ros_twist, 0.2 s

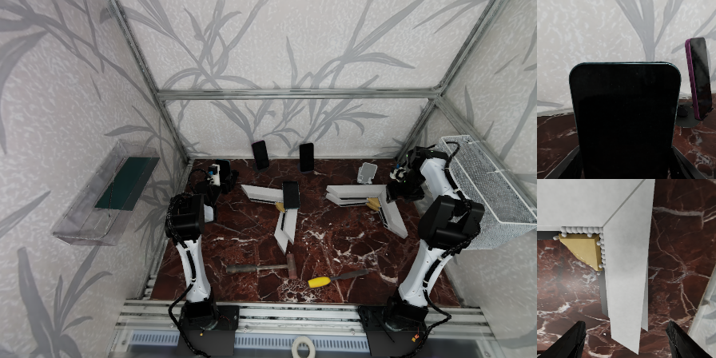R 397 -419 123, -1 0 -100, 0 -100 0, 67. L 566 319 99, 97 -22 -9, -22 -97 1, 71. Camera -89 80 892, 62 3 -79, 1 -100 -3

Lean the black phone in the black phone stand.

right_twist: {linear: {x: 0.000, y: 0.000, z: 0.000}, angular: {x: 0.00, y: 0.00, z: 0.00}}
right_gripper: {position: 0.066}
left_twist: {linear: {x: -0.003, y: 0.001, z: -0.027}, angular: {x: 0.00, y: 0.00, z: 0.00}}
left_gripper: {position: 0.058}
